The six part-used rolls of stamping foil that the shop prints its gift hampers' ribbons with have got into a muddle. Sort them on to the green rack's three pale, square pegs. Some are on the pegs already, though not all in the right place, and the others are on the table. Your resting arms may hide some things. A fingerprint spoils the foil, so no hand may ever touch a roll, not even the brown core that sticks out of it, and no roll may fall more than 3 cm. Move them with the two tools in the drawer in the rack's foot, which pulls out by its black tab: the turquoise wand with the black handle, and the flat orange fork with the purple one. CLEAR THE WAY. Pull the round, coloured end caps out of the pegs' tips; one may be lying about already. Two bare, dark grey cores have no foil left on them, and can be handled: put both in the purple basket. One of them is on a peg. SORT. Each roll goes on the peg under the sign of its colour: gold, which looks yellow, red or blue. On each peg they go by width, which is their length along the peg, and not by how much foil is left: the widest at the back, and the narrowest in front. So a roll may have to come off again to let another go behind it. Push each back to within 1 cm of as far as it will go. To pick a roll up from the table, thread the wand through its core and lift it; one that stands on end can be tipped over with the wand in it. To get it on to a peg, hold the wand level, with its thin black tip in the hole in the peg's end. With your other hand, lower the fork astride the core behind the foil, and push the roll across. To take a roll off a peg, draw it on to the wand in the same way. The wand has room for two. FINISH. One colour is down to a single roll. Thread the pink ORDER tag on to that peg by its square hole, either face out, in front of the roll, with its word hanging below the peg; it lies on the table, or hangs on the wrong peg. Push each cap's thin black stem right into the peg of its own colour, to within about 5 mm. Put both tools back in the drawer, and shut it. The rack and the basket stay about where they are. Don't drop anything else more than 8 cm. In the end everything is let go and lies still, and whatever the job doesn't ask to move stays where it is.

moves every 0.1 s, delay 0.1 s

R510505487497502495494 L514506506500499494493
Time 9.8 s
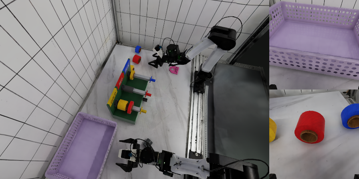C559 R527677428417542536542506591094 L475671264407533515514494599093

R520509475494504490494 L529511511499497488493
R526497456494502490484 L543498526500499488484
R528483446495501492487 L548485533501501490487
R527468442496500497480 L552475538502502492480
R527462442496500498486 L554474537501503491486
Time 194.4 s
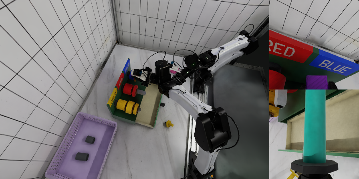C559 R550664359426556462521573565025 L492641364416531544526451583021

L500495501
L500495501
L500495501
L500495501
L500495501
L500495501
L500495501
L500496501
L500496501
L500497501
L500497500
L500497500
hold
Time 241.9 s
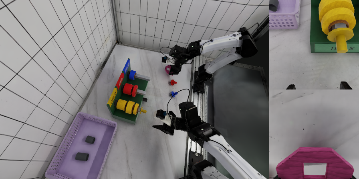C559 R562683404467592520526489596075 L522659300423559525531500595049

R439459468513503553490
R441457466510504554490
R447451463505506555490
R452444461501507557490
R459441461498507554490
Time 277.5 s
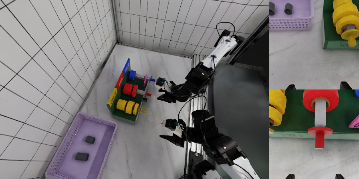C559 R530653337433572517528503596050 L527647286423559525531500595049

R502500506502502500500
R503500505502502500500
R502500505502502500500
R503500505502502500500
R503500505503502500500
R502499505502502500500
R501499504
R500499503
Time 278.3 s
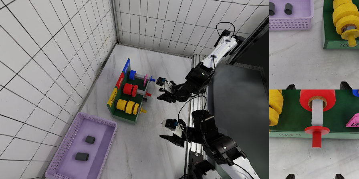C559 R530653338434572519530501596050 L527647286423559525531500595049

hold
hold
hold
hold
hold
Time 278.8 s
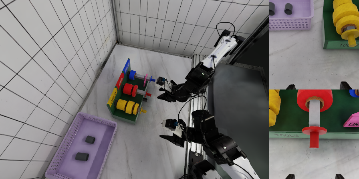C559 R530653338434572521530501595050 L527647286423559525531500595049

hold
hold
hold
hold
hold
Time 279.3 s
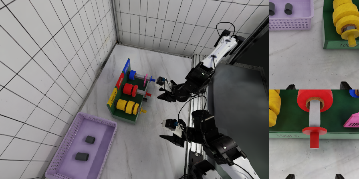C559 R530653338434572520530501595050 L527647286423559525531500595049

hold
hold
hold
hold
hold
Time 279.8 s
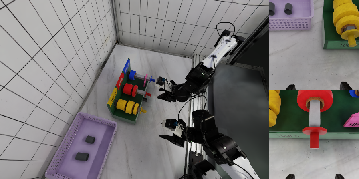C559 R530653338434572520530501595050 L527647286423559525531500595049

done
